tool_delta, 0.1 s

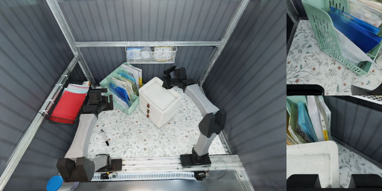R 156 645 599, -54 55 64, 77 2 63, 12. L -267 676 429, -2 68 73, 100 -2 5, 74. Camera 899, -1 79 62, 100 1 0

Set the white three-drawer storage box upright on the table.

R525500487499506499488 L500500500
